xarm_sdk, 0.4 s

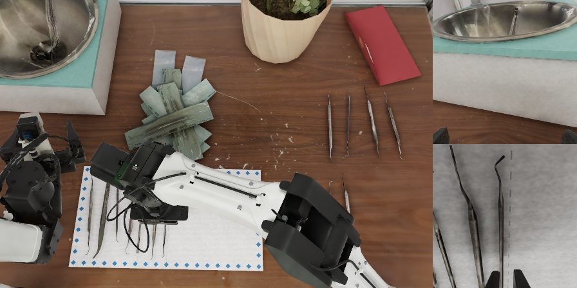R 198 87 34, -2 -2 -100, -3 -100 2, 14. L 354 327 96, 95 22 -21, 20 -97 -10, 92. Camera -2 -1 850, 40 -1 -92, -1 -100 1
right.set_servo_cartesian([197.6, 86.6, 34.3, 178.9, 1.0, -1.9])
right.set_gripper_position(125)
left.set_servo_cartesian([354.3, 327.1, 96.5, -154.4, -76.8, -13.3])
left.set_gripper_position(850)

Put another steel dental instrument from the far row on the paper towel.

right.set_servo_cartesian([233.4, 25.3, 66.5, 179.8, 0.8, -2.1])
left.set_servo_cartesian([354.3, 327.1, 96.5, -154.4, -76.8, -13.2])
